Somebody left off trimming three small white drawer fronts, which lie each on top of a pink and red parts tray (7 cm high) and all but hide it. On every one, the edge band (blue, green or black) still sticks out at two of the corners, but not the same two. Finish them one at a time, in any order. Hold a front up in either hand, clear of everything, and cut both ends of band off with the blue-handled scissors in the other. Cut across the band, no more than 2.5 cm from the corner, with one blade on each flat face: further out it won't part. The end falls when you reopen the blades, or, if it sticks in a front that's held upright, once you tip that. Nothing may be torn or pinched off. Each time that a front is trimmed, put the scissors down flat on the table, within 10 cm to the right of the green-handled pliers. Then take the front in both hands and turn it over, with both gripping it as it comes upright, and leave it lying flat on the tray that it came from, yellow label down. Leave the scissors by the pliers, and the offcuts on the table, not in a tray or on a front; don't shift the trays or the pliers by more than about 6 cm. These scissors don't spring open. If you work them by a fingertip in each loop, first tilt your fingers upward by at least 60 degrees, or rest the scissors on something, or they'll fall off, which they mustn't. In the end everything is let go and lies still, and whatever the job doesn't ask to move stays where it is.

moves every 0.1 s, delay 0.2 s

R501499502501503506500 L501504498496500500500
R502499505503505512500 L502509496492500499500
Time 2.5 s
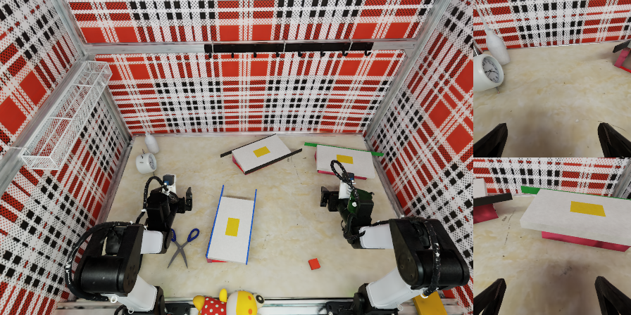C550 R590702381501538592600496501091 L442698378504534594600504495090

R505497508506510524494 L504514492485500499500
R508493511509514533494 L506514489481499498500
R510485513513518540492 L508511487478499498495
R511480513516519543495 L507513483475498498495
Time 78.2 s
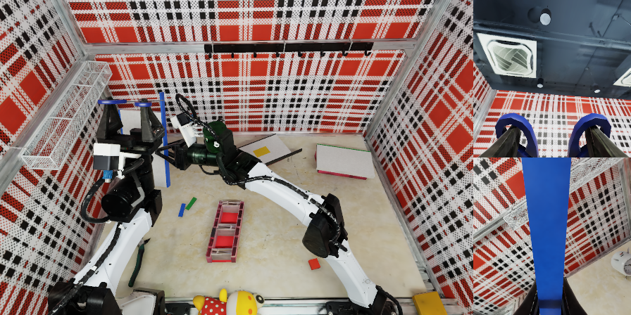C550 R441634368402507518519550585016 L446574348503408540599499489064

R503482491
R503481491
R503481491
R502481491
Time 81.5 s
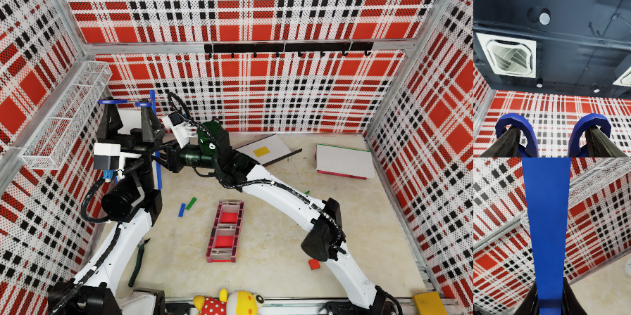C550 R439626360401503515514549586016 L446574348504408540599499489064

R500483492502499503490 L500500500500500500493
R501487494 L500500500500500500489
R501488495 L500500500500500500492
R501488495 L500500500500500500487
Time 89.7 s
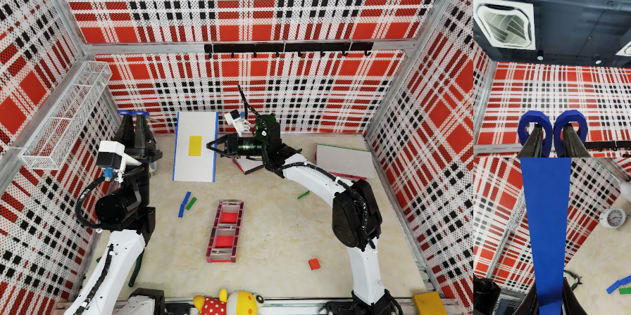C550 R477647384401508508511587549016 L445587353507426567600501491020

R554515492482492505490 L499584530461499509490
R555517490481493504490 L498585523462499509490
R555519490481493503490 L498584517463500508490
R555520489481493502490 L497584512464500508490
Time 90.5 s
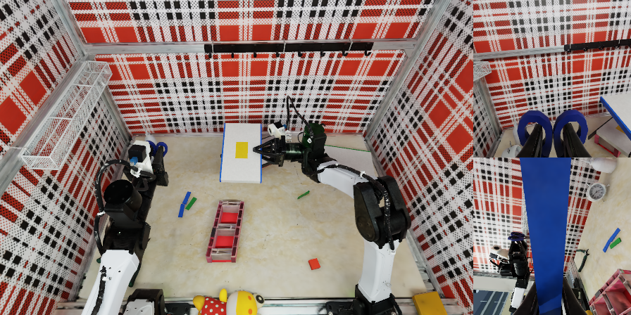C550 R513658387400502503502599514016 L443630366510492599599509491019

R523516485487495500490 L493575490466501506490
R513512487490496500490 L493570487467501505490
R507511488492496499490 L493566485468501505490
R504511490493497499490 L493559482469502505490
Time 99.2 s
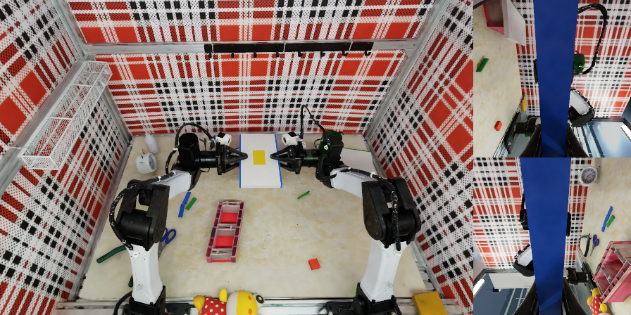C550 R526663384400501499501600499016 L506663385600501504501400502016

R500504500522500500490 L503504496523502500490
R499504500531500500490 L503504496532502500490
R499503499543500500490 L503504496544502501490
R499504499552500500490 L503504496553502501490
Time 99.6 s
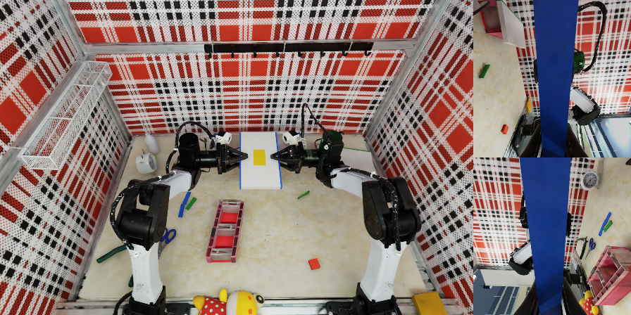C550 R526663384400501499501599511016 L506663385600501504501401489016

R499504499558500500490 L503505496559502501490
R499504499561500500490 L503505495561502501490
R499504499562500500490 L503506495562502502490
R499504498562500500490 L503506496563501502490
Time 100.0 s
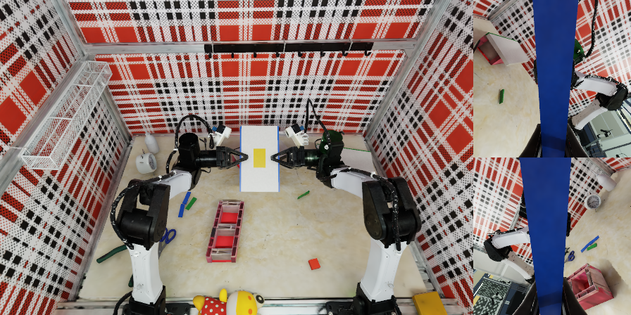C550 R526663384400500499500582558016 L506662385600500504502418443016

R499504498562500500490 L503507496563501502490
R499504499562500500490 L503507497563501502490
R498504498562500500490 L502508497563500501490
R498504498562500500490 L502508498562500501490
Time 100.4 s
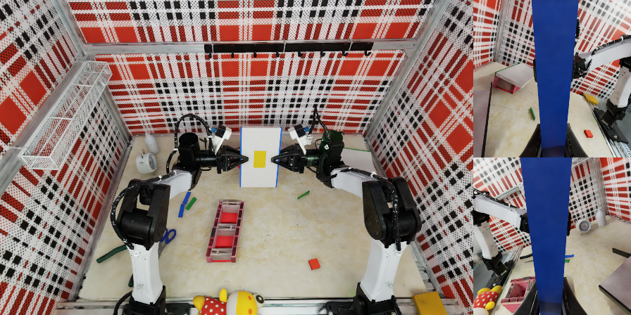C550 R526663384400500499499532595016 L506662384600500503503468405016

R498505498562500500490 L502508498562500501490
R498505498562500500490 L502508498562499501490
R498505498562500500490 L502508499562499501490
R498505498561500500490 L502508499562499501490
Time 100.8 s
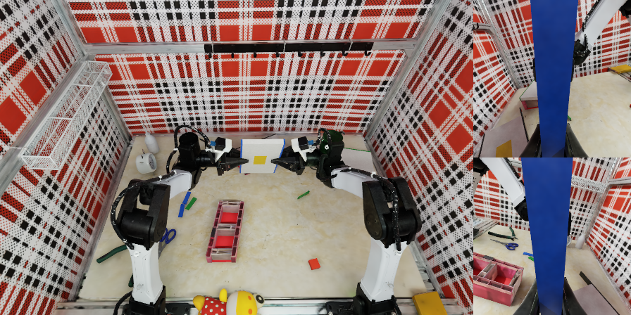C550 R526663385400500499499470595016 L506662384600500502502530405016

R498505498561500500490 L501508499562499501490
R497505498561500500490 L501508500562499501490
R497506498555500500490 L501508500556499501490
R497506498549500500490 L501508500549498501490
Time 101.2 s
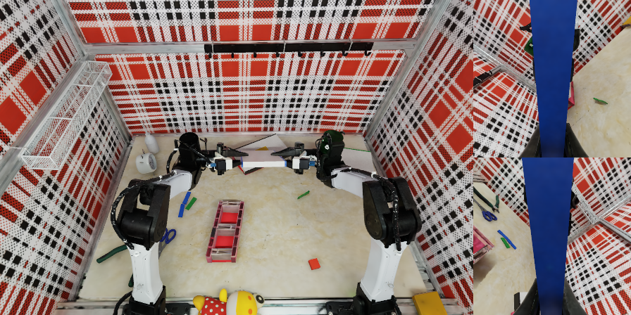C550 R526663385400500499500419559016 L506662383600499502502581441016

R497506498538499500490 L501508500538498501490
R497507498529499500490 L501508500530498501490
R497507498517499500490 L501508500518498501490
R497507498508499499490 L501508500509499501490
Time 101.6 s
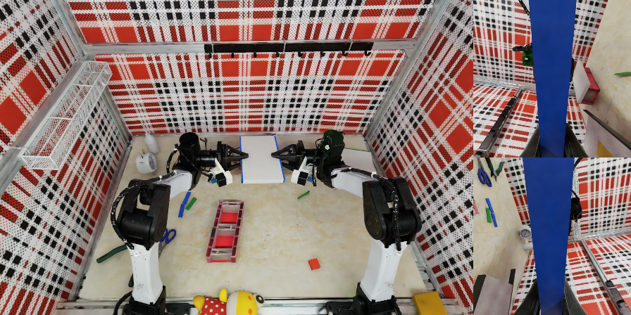C550 R526662385400500499500401513016 L506662383600499501501599487016

R497507498 L501508501
R497507498 L501507501
R497507498496499499490 L501507501496498501490
R497507498494499499490 L501507500495498501490
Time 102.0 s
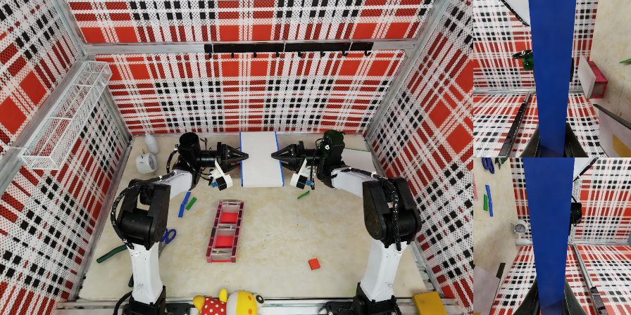C550 R526662385400500499500400497016 L506662383600499501501600503016

R497507498494499500490 L501507500495498501490
R497506498495499500490 L501506500495499501490
R497505498495499500490 L501506500496499500490
R498505498496499500490 L501505500496499500490
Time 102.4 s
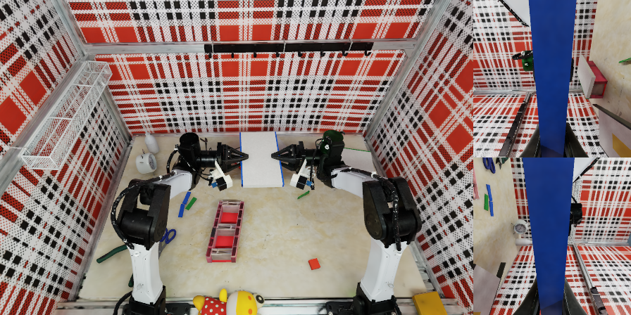C550 R526663385400500499500400497016 L506662383600499501501600503016

R498505498496499500490 L501505500497499500490
R498505498 L501505500
R498504499 L501504500
R498503499 L501503501
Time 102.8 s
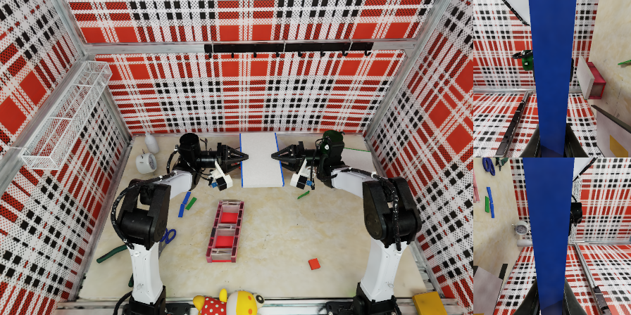C550 R526663385400500499500400501016 L506663383600499501501600499016

R498501499 L501502501500499500540
R498500499 L501501501501500500540
L500500501501500500540
R505501504502502500490 L494496504502499500516
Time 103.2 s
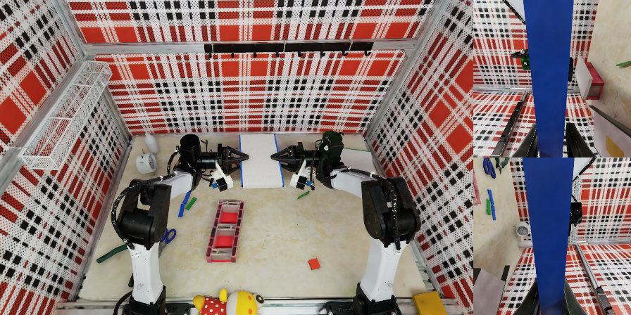C550 R525664384400500497500400503016 L508664383600500502500600497040

R508501506502503500490 L491492504503499500510
R509501506502503500490 L492492504503499500500
R507501505502503500490 L493491503503499499500
R504501503 L497490502503500499500
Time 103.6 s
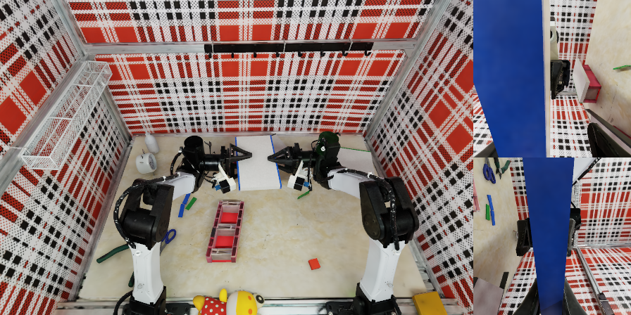C550 R524664383400500496500400503016 L509666382600501501499600496069

L499490500503500499500
L492491499503498499500
L485491499502495499500
L471492497501490499500
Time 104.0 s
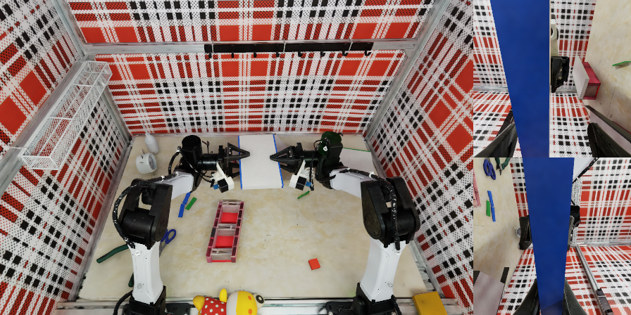C550 R525664384400500497500400502016 L507666383600501503499600497069

L461494494499486500500
R497502497 L460499493494483500500
R494504494 L463503495489481501500
R490508488499501499490 L470511497480479501494
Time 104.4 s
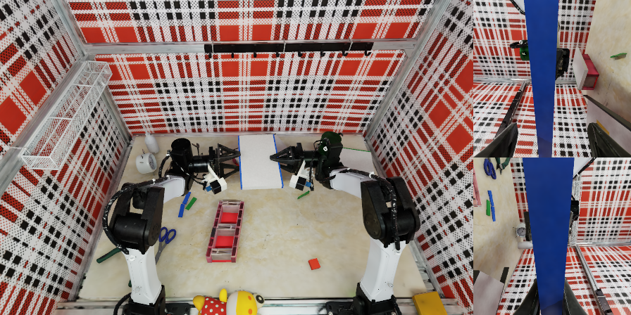C550 R525664384400500498500400501016 L498665383599501513500600496069

R486508483500502499490 L474519499472478501494
R480509475501503499490 L475526500466476501492
R476505469503503500490 L475531500463475501495
R476500466506504500490 L473535499462474501493
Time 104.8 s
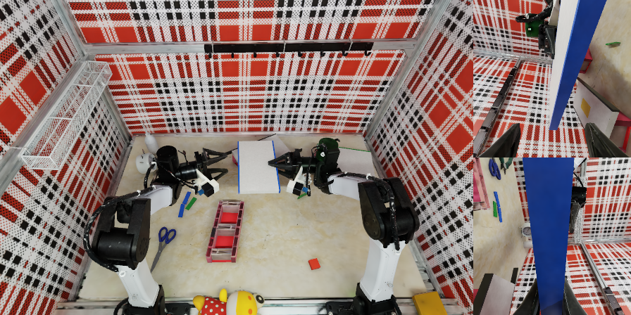C550 R523671381400502501498400507016 L488667382594506532501598480063

R476497466508505501490 L472537497461473501495
R478498466509505501490 L470539494461472500493
R478500467509506501490 L469540491461472500495
R479501466509506500490 L468541488462472501493
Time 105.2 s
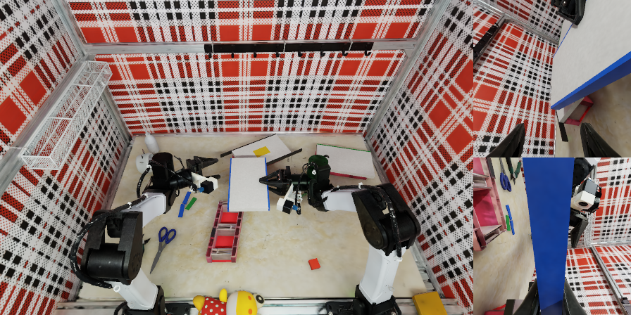C550 R516679369400505503495401511016 L480674381584520550509586450054

R479500465510506500490 L468541486463472501495
R481498466510506501490 L467542483463471501493
R483497468511506502490 L467542480464471501500
R486496474511506503490 L466542477464470501494
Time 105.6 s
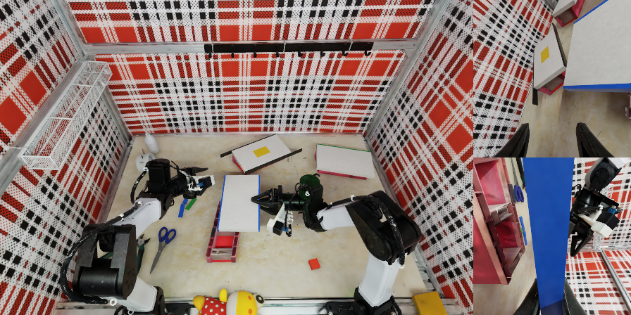C550 R509688356401510507491401512016 L471683379568540561525565428045

R487494478511505503490 L465541474465470502500
R489491484511505504490 L465540470466469502493
R490491487511504505490 L464539468466469503495
R493492491511503506490 L465538465467468503493
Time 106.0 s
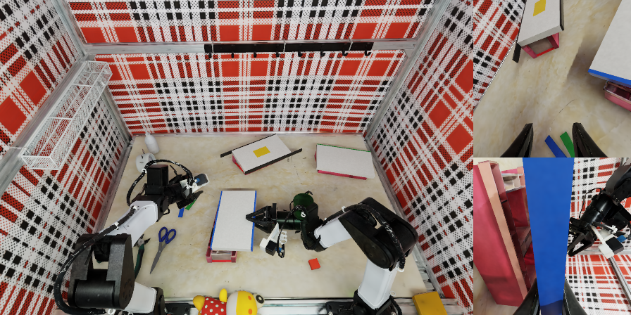C550 R505695345402515511486402512016 L462692374550561561546541421037

R494494494510502506490 L464537464468468504495
R495498498508501505490 L465533463469468505495
R495499500507500505490 L465530462470468505500
R495497500508499506490 L465526462471468506500
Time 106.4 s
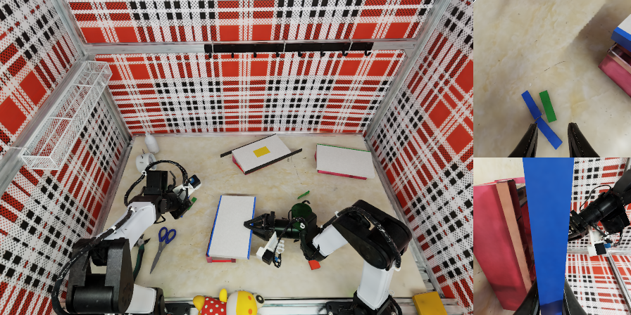C550 R504698341402516515486401509016 L452702365531580551568519429029

R496499500506499505490 L465524462472468507500
R496499499505499505490 L469522465473471507500
R496500499503499504490 L473522465474473507500
R497501499503499503490 L477520467477477506500
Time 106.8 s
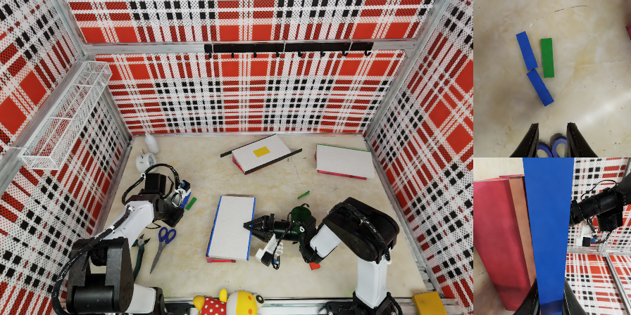C550 R504700341402513516488401505016 L443709355514593534586506449027

R497501498 L481516470480480506500
R497501498 L485512475484485505500
R497501498 L488510480487488504500
R497501498 L492507485491492503500
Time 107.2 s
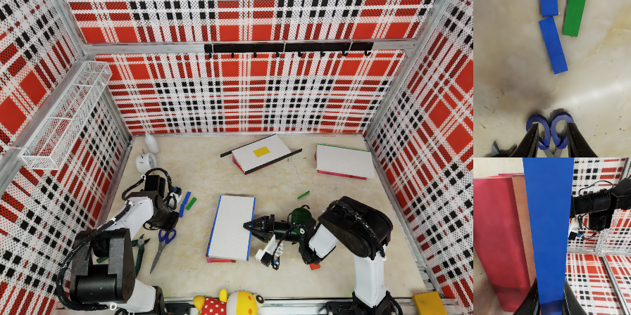C550 R504701341402511516490401503016 L437714348503599517595502469027

R497501498 L495506489493495502500
R497501498 L497504492495497502500
R497501498 L498504493495499501500
R498500499 L498504494496499501500
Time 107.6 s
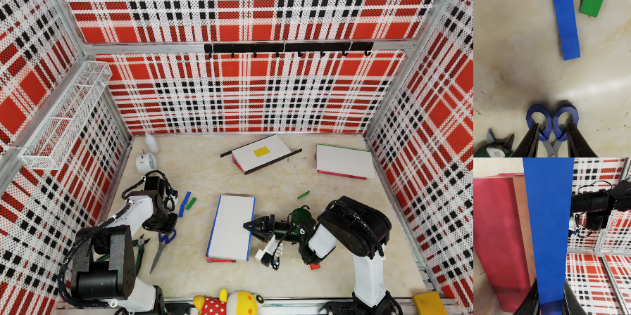C550 R504701341402510516490401502016 L435715345501599511597502476027

L498504494496499501500
L499504495497499501500
L499502496
L499501498
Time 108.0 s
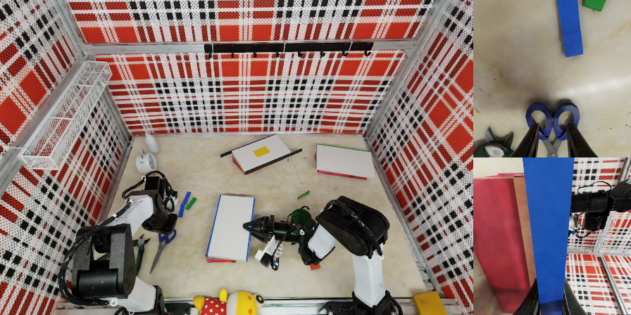C550 R503701341402510516491400502016 L435716344500600509597502477027

hold
hold
hold
hold
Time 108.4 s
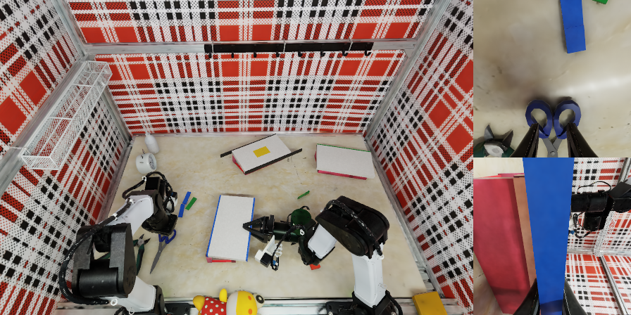C550 R503701341402510516491400502016 L434716343499600507597502477027

R500500499499500500514
R500501499499500500514
R500501499499500500533
R500501500500500500521
R500501500500500500534
R501503500499501500523
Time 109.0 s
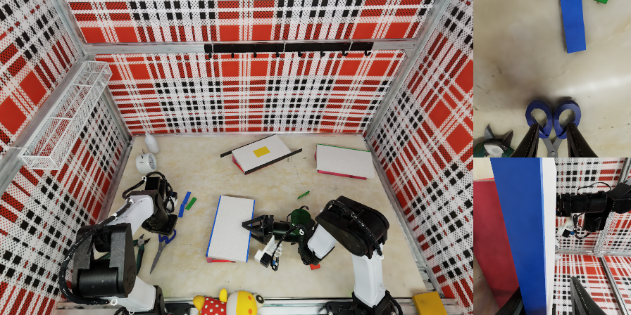C550 R503701341402509515491400502043 L434716343499600507597502477027

R507504499493501500512
R513505498487502500500
R524505496477503501500
R533504494469504502500
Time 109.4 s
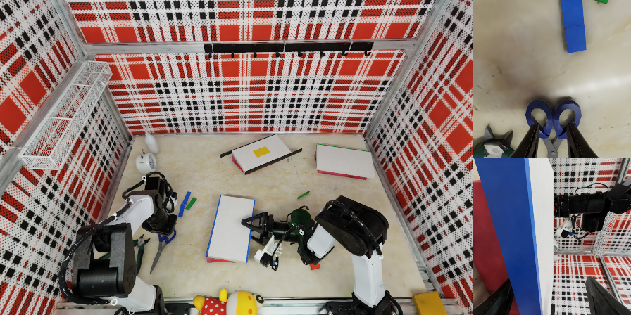C550 R503700340401509515492400503071 L434716343499600507597502477027

R537499498464506504500
R536492500463506506500
R533490509461509509500
R531491515458512510500
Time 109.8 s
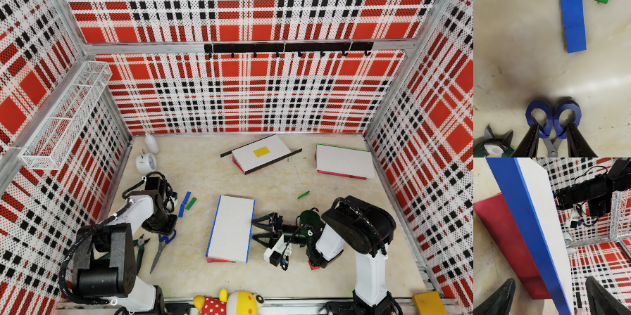C550 R512703340402512517494405532071 L434716343499600507597502477027

R527493523455515512500
R524492527455516515500
R521493530454517517500
R519492535456519519500
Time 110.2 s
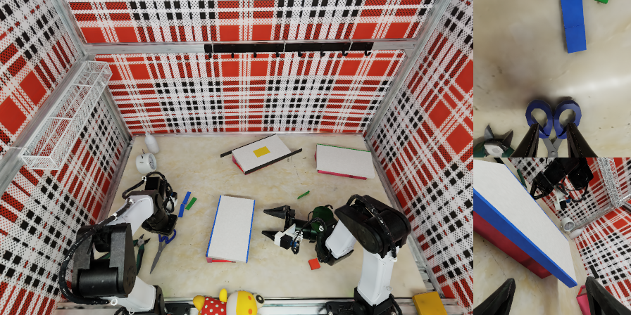C550 R521700346404510526510424565071 L434716343499600507597502477027

R517492540457520520500
R516494542457521521500
R515497543457521523500
R515499543457521525500
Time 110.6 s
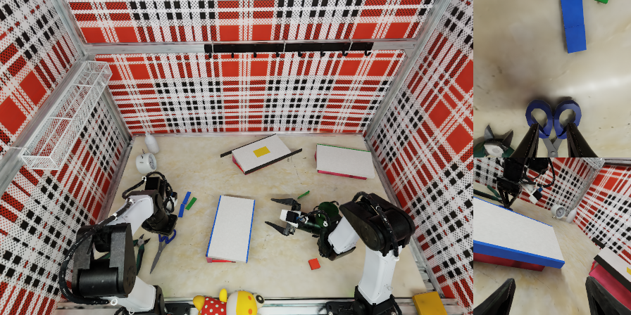C550 R525697355407506537532460586071 L434716343499600507597502477027

R514501544458521526500
R514500545460522528500
R513499545462521530500
R512500545462521531500
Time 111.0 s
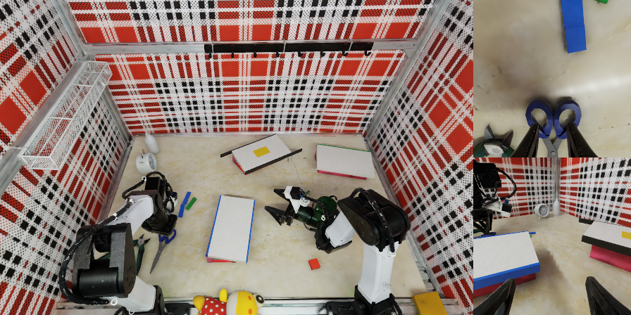C550 R527696367414504550550505586071 L434716343499600507597502477027

R511501544464521532500
R510501543465521533500
R510506542466520535500
R510509540466519536500
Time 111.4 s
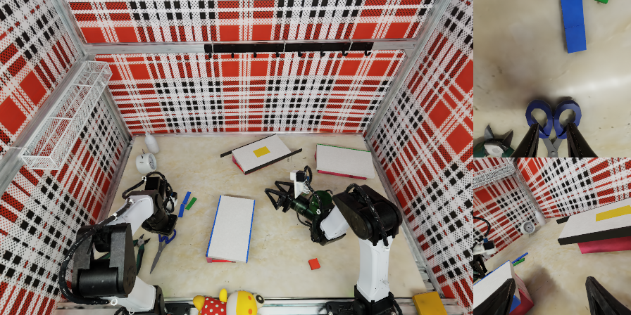C550 R528695380423501564556549567071 L434716343499600507597502477027

R511511539467519537500
R512510539469520537500
R513511536472519535500
R514513532474517532500
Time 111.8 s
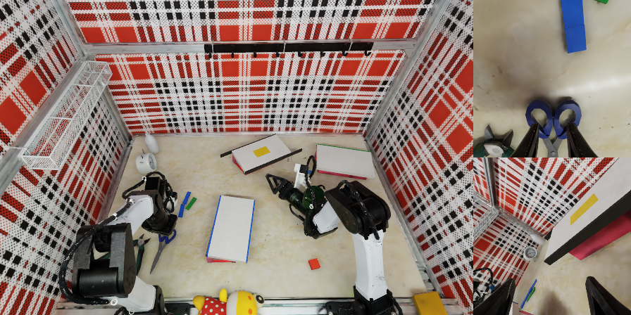C550 R529697391435499576541583537071 L434716343499600507597502477027

R515514527478515528500
R514514523482514524500
R513512519486512519500
R511511515489510514500
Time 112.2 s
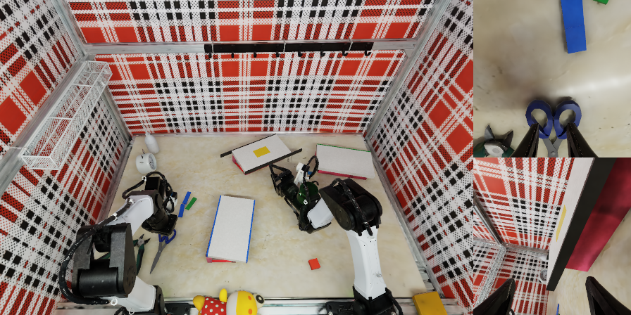C550 R531699400446499584515598511071 L434716343499600507597502477027

R509507510492507508500
R507505507495506504500
R505504505497504501500
R505503504499504499500
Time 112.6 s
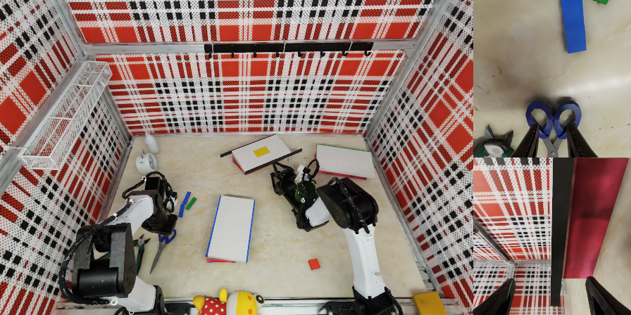C550 R533701403452501588501600500071 L434716343499600507597502477027

R504502504499503499500
R504503503500503498500
R503502503500502498500
R502502502
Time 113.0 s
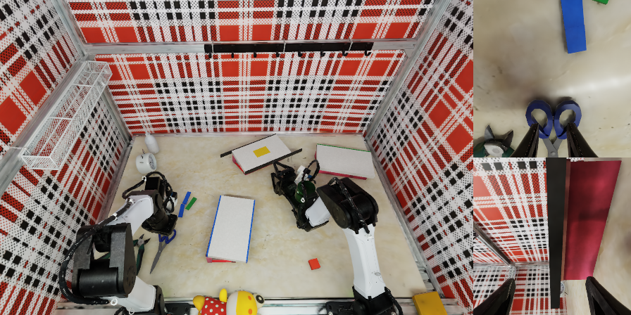C550 R533701404453501588499600498071 L434716343499600507597502477027

R501502501
R501502500
hold
hold
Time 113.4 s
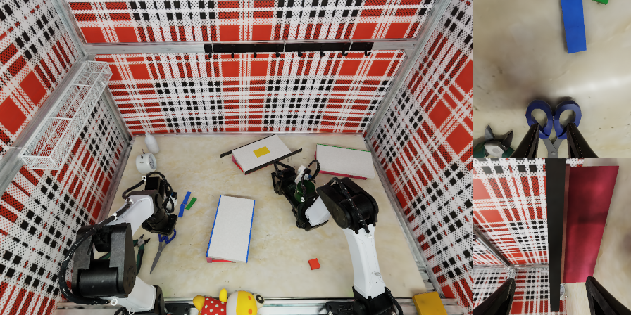C550 R534701405454502589500600498071 L434716343499600507597502477027

hold
hold
hold
L500503500498500500500
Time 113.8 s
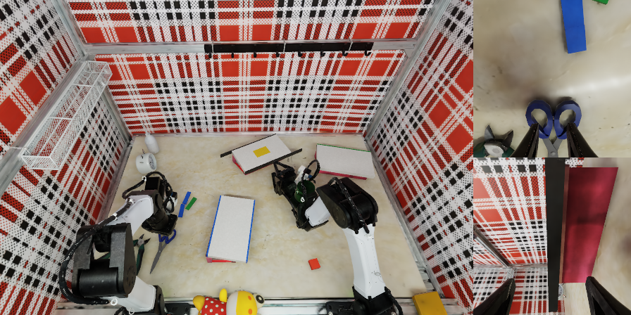C550 R534702405455502589501600498071 L434716343499600507597502477027

L500506500497500500500
L500507501496500500500
L500506501497500500500
L500504502498500500500
L500502503
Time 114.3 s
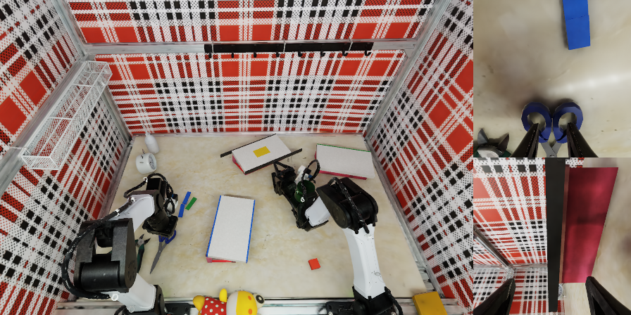C550 R534702405455502589501600498071 L434719342500600503597501477027

L500503502498500500500
L500504501497500500500
L500504501
L500503501498500500500
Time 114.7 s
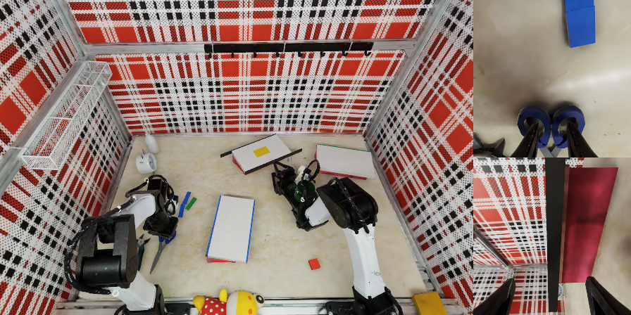C550 R534702405455502589501600498071 L434721342500600500597500477027

L500504500497500500500
L500506499497500500500
L500500500500500500500
hold
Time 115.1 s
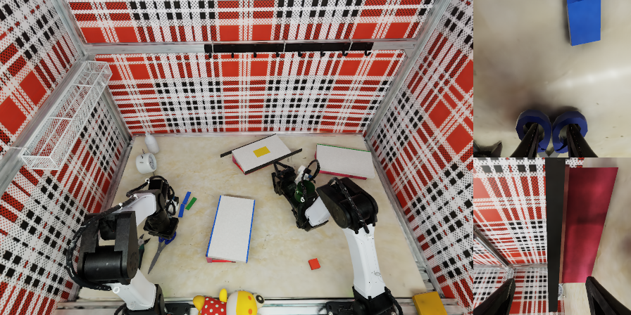C550 R534702405455502589501600498071 L434722341500600498597500477027

L500499500
L500498500
L500497499
L500497499
L500497499
L500497499500500500473
L500497499500500500473
L500497499500500500483
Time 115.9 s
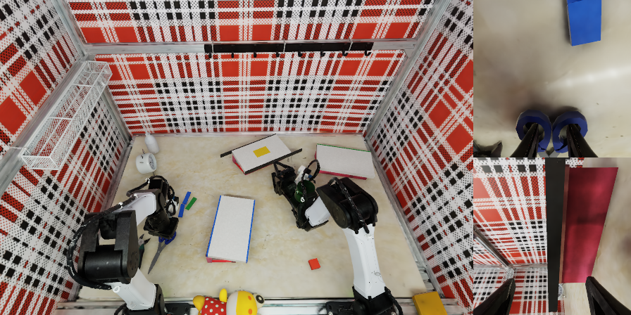C550 R534702405455502589501600498071 L434722341500600498597500477022

L501497499500500500483
L500497499500500500483
L500502499
L500504499
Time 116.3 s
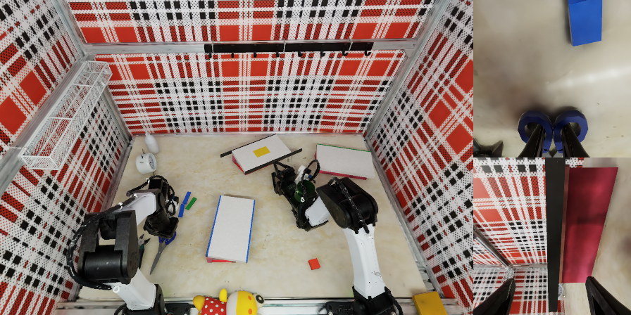C550 R534702405455502589501600498071 L434721341500600498597500477017

L500505499
L500506500
L500507501
L500507501
